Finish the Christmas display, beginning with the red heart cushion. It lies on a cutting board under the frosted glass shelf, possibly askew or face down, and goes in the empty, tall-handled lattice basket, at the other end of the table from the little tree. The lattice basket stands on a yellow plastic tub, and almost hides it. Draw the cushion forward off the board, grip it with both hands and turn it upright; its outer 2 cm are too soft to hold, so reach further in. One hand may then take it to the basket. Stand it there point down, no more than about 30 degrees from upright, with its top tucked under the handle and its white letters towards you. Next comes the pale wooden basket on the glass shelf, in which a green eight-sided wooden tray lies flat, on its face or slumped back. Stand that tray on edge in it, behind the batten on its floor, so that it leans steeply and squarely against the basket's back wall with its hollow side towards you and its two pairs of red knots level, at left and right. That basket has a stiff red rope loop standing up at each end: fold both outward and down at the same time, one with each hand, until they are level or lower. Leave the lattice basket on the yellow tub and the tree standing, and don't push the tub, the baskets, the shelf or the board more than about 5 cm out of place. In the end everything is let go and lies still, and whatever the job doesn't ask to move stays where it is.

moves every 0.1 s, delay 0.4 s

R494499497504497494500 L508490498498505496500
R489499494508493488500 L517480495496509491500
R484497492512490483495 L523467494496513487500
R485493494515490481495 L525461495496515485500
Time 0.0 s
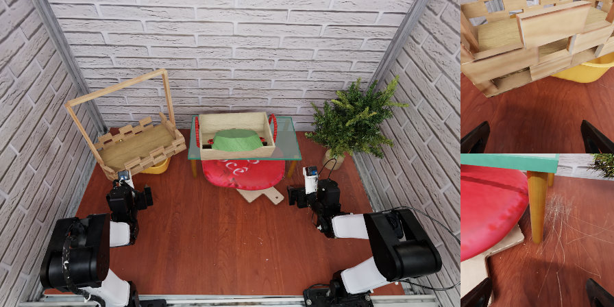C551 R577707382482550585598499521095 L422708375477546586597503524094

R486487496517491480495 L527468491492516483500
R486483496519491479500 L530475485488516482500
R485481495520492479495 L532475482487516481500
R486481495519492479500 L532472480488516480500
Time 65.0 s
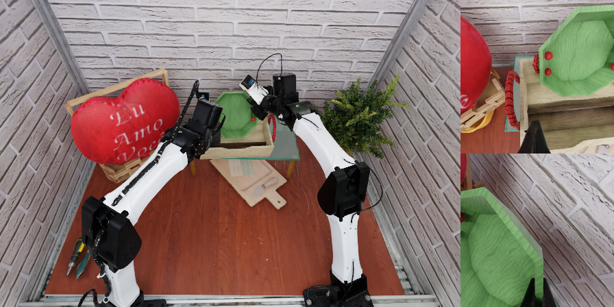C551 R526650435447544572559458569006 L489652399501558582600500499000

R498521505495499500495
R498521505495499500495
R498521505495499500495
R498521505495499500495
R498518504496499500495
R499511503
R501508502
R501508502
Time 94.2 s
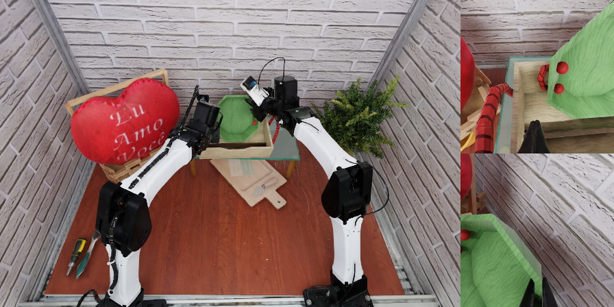C551 R524648434443536574561459568011 L489664411502559581600498498000

R501509499496500499500
R500509499497500499527
R500508500497500499527
R500507500498500499515
R500506500
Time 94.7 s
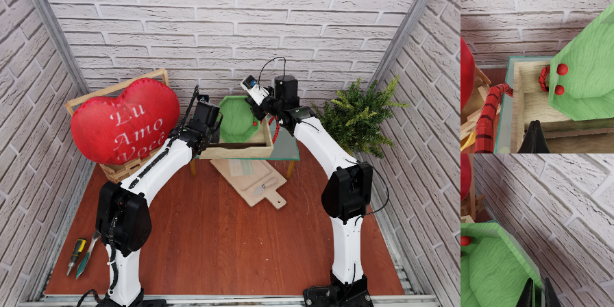C551 R524648435443535574561458567012 L489664411502559581600498498000

R499505501
R499504501
R500504502
R500503502
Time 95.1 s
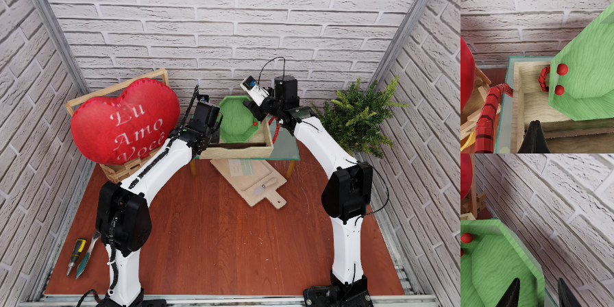C551 R524649434443537573561459568038 L489664411502559581600498498000

R500503502
R499503501
R499504501
R500504501
R500504502
R500504502
R500503501
R500503501
R500503501
R500503501
R500502501
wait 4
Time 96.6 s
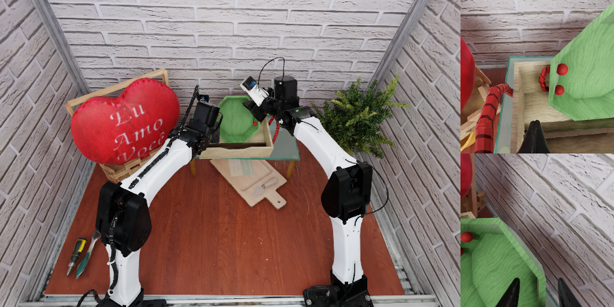C551 R524649434443538573561460568038 L489664411502559581600498498000

R505493494
R511488488
R517483481499502501500
R523476474498504502500
R525467470498507504500
R524465468498511506500
R521477469495515507492
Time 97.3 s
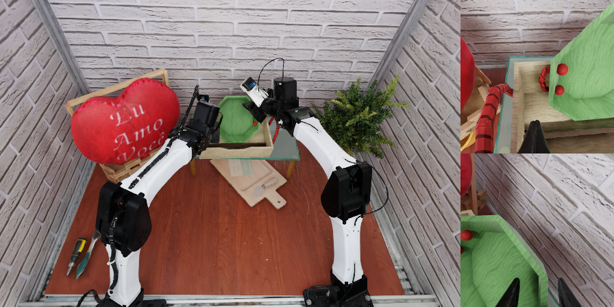C551 R525651434443539572561460569038 L489664411502559581600498498000

R518491471491518507492
R515502475489521508488
R510508475488522508492
R511509475488523509488
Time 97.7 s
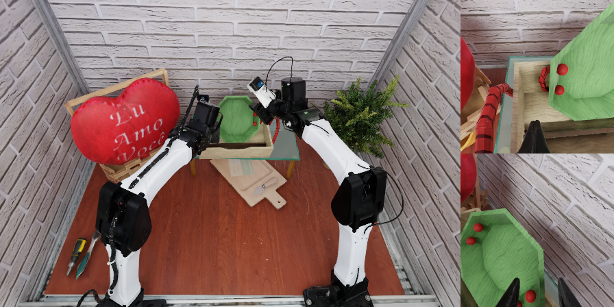C551 R531646427447540575565464566037 L489664411502559581600498498000

R513507475488524509491
R516506477489525509489
R517507478489525509493
R518511482489524508495
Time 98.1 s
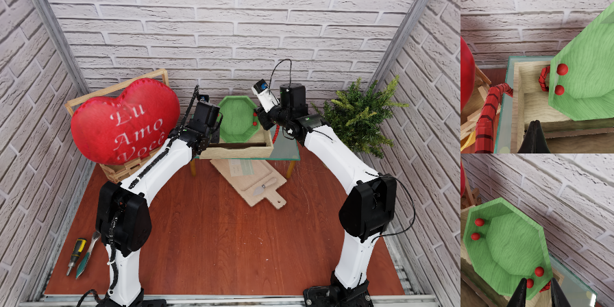C551 R533648420458546578578474557022 L489664411502559581600498498000

R518512485490523508500
R517511488492520506500
R515510490493516505495
R513510492494513504495
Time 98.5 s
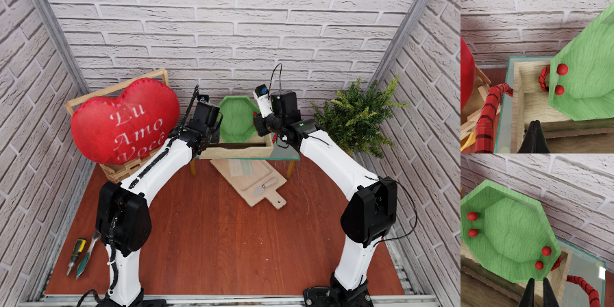C551 R534653415471553580590486541008 L489664411502559581600498498000

R511511493494511503500
R509511494495510502500
R508513495495510502500
R507514496495509502500
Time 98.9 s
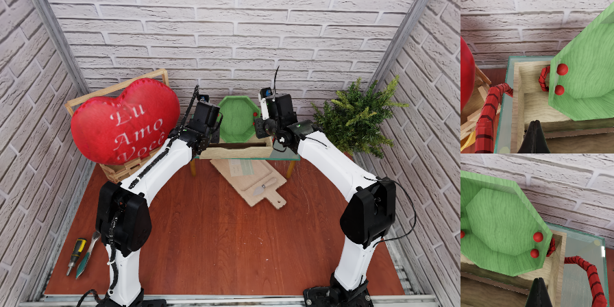C551 R537656414482557580596494526000 L489664411502559581600498498000

R506513496495507501500
R505510496496505500500
R504506496497504499500
R503503496498503499500
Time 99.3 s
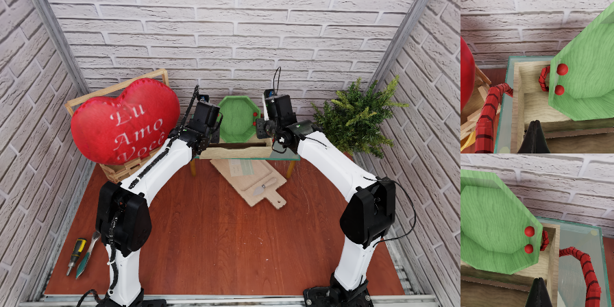C551 R539658413486559579598498518000 L489664411502559581600498498000

R503502497
R502501498
hold
hold
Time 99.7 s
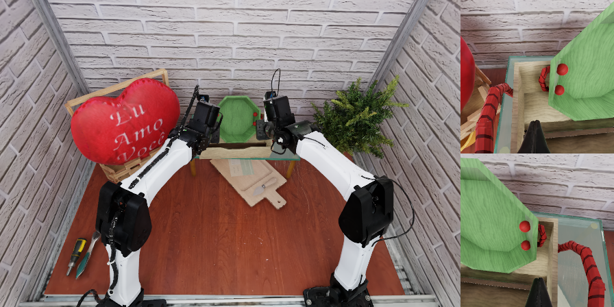C551 R540661413489562578599500515000 L489664411502559581600498498000

hold
R499498500
R499498500
R499498500
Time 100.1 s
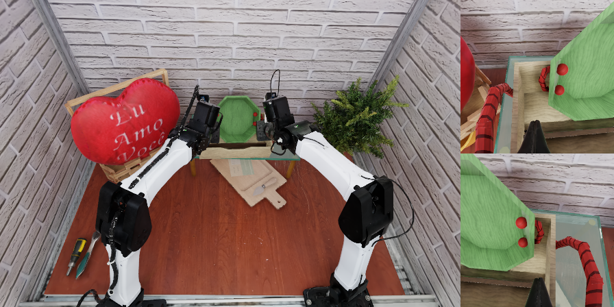C551 R540661412491563577599499513000 L489664411502559581600498498000

R500498500
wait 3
R506497502500499503500 L491496498501501499500
R512495503500499505500 L482491497501502497500
R519495503500499507500 L473489496501502495500
R526494502500499508500 L470485497503503493500
R529497500500498509500 L472490498503503493500
R528497497501497510500 L474498498503503492500
R527502497502497510500 L478507499503504492500
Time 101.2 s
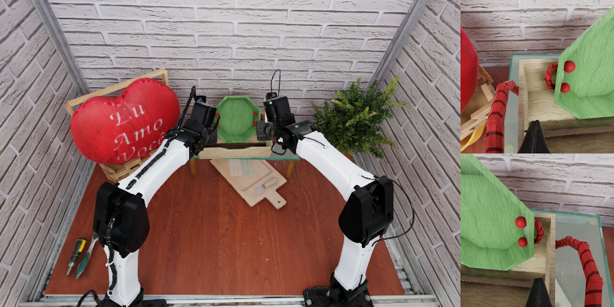C551 R541661412490563577599500513000 L485664411502560580600497499000

R524506497502497510500 L481513499502504492500
R518510497502496509500 L487514501503504492500
R512511497503496508500 L492512502504504493500
R508509497503496507500 L496509501504504493500
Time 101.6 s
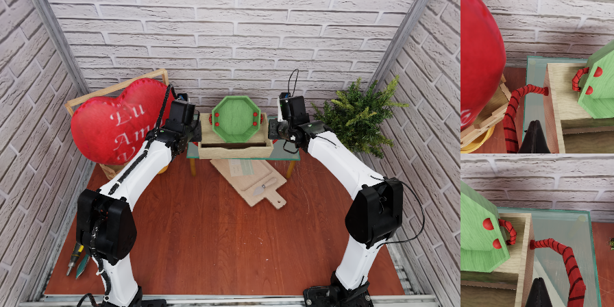C551 R551663414486564576599508511000 L474662410506559581600490500000

R504501497503497506500 L500502502504503495500
R503498497504497505500 L501499502504503495500
R503498497504498505500 L501499501504502496500
R503501496503498505500 L500503500503502496500
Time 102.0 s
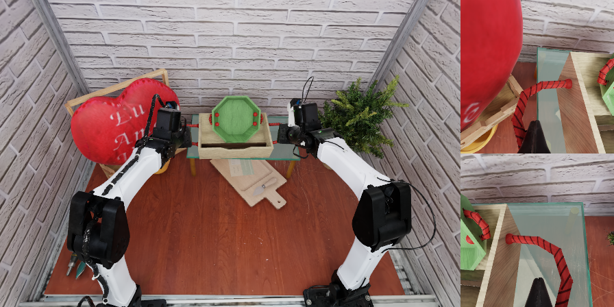C551 R558669414482564575598515511000 L467670409509559580599484500000

R503502496502498505500 L500504500503502496500
R504502496502498504500 L500504500502501496500
R504503495502498504500 L499505500502501496500
R504503495502499504500 L499503500502501496500
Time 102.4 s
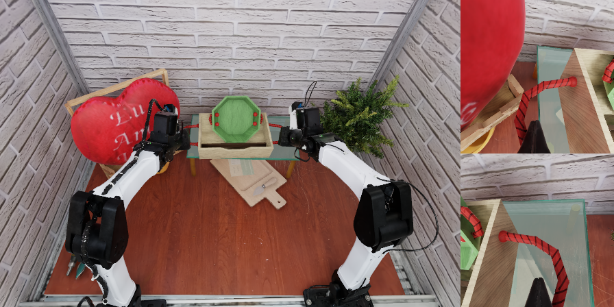C551 R558672414479562575598518512000 L467672409512558581598482498000

R504500495501499504500 L499502500502501497500
R503496495502499503500 L500499500502501497500
R503494495502499503500 L501498500
R502495495502499502500 L501498500
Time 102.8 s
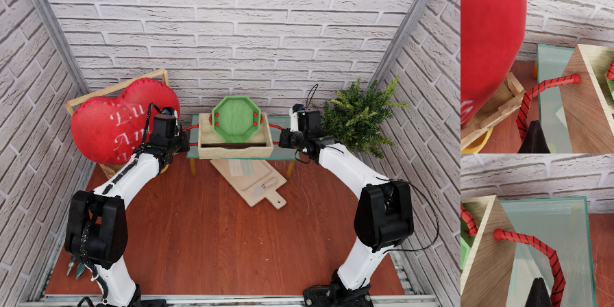C551 R559674414477562575597520513000 L466674409514557581598480498000

R502495495 L501497500
R502495495 L501497500
R502495496 L501497500
R501495498 L501498500
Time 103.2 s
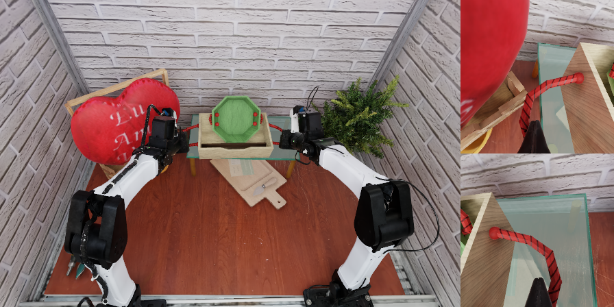C551 R559675414477561576597521512000 L466675409514556581598479497000

R500497499
hold
hold
hold
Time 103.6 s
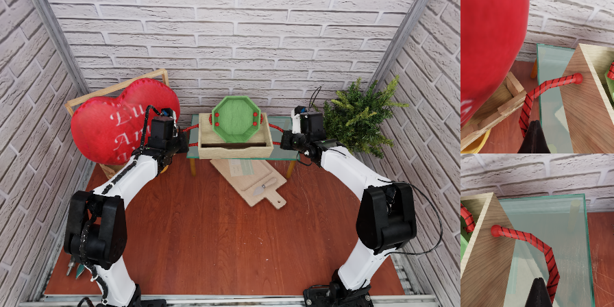C551 R560674413476560576597522513000 L466675409516555582597477497000

hold
hold
R502488491 L499488490
R503476481 L498476480
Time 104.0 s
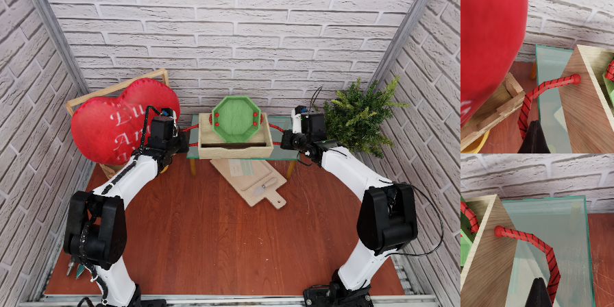C551 R560674413475560576596523514000 L466674409516555582597477496000

R506468470499500500514 L497468469499499500514
R507467463499500500508 L496468463498499501508
R508477460497500499540 L494481459496500501540
R508491461495500499540 L493495461494500502540
R507501466493500498526 L494505466493500502526
R506506472493500498540 L496507472493500502540
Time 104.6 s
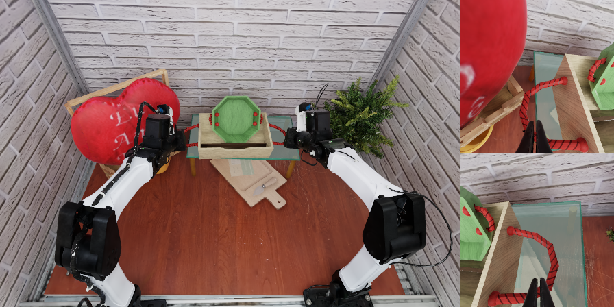C551 R561665408475557578596523514007 L465664404517551584597476496007

R505506477494500499540 L496508477494500502540
R505507480495500499527 L497507480494500502527
R504506483496500499508 L497507483495500502508
R504505487496500499500 L498507486495500501500
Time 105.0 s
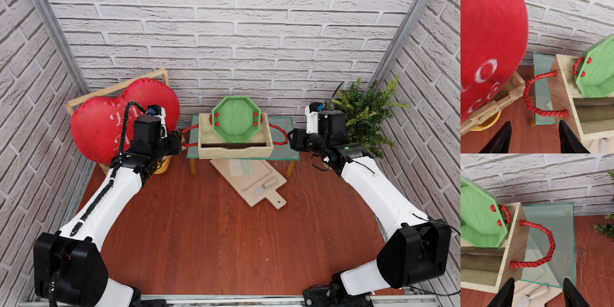C551 R564656397474556579596523515058 L463656393517550585597475495058

R503505489496500499500 L498508488495500501500
R503505490496500499500 L499508489496500501500
R502505490497499499500 L498508489496500502500
R503505489497499499500 L498508489496500502500
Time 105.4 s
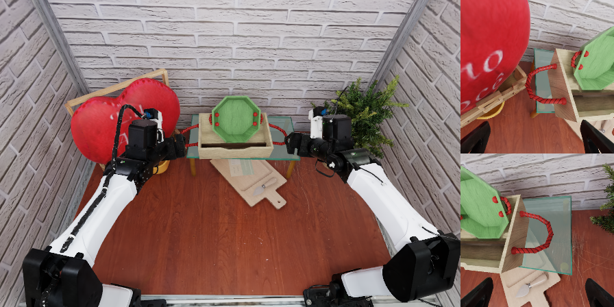C551 R565655391475557578596523514093 L462655387517551584597476496093

R502506492497500499500 L499507492496500501500
R501506495497500499500 L499508495496500501500
R500507498497500499500 L499510497496500501500
R500508498497500499500 L500510498496500502500
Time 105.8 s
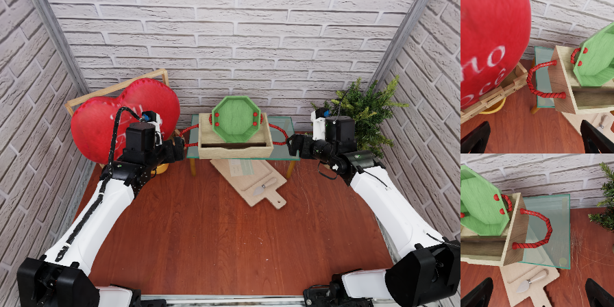C551 R566654388475557578596523514094 L461654384517552584597476496093

R500508499497500499500 L500510498496500502500
R500507499497500499500 L500509498496500501500
R500506499497500499500 L500508499497500501500
R499505500 L500506500
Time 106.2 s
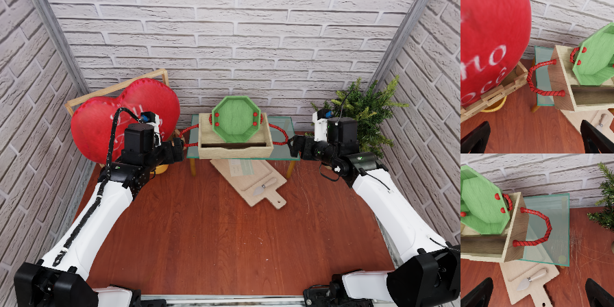C551 R566654387475557578596523514094 L461654383517552584597476496093

R499504501 L500504501
R499502501 L500504501
R499501502 L501503501
R499501502 L501503501
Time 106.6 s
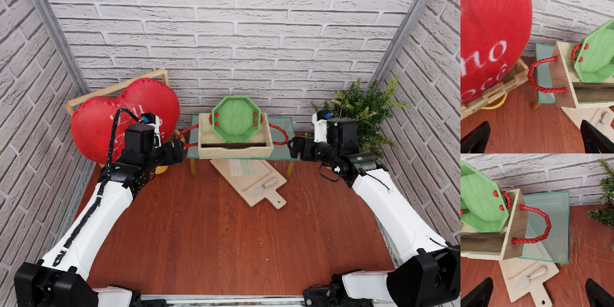C551 R567655386475559577596523514094 L461655382516554583597476496093

R500500502 L501503501
R500498502 L500502501
R500497501
R499496501
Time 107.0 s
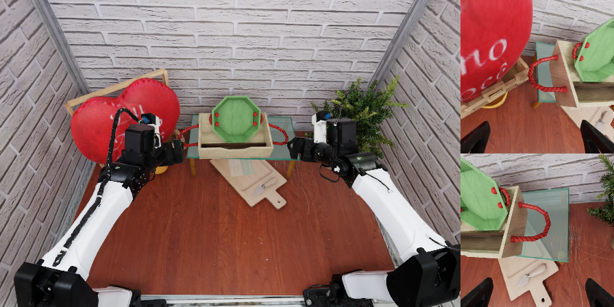C551 R567656386475560576596523513094 L461655382516554582597476496094

R499496501
R500496501
R500497501
R500498500
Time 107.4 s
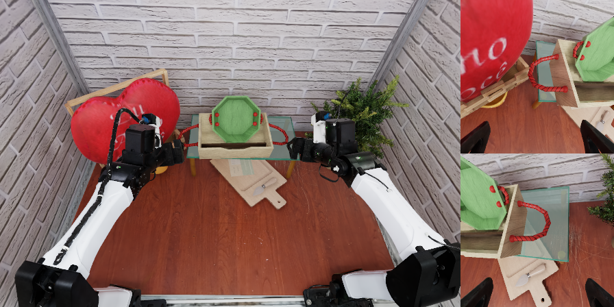C551 R567657387475560576596523513094 L461656382516555582597476497094

hold
hold
hold
hold
hold
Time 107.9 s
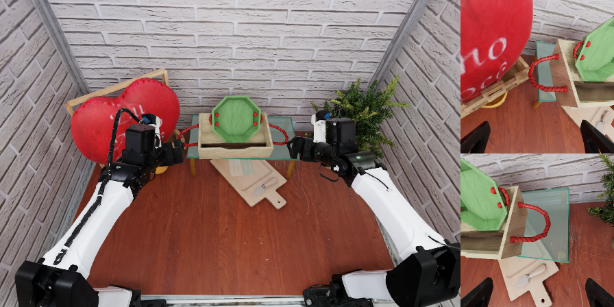C551 R567656387475560576596523513094 L461656382516555582597476497094

hold
hold
hold
hold
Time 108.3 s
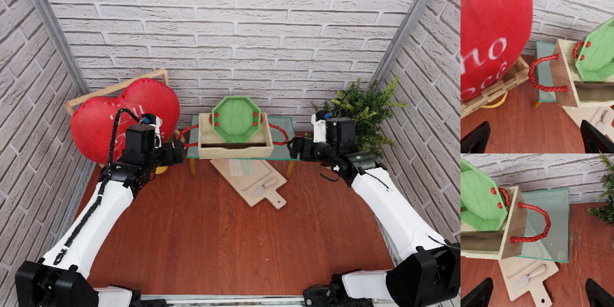C551 R567656387475560576596523513094 L461656382516555582597476497094

hold
hold
hold
hold
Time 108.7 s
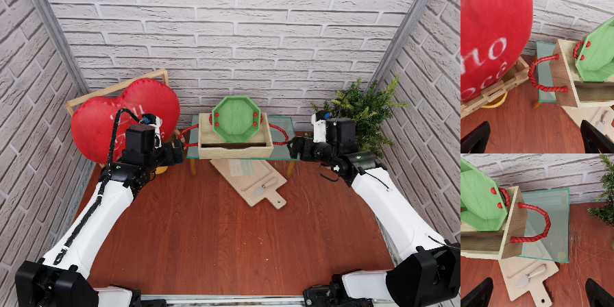C551 R567656387475560576596523513094 L461656382516555582597476497094

done
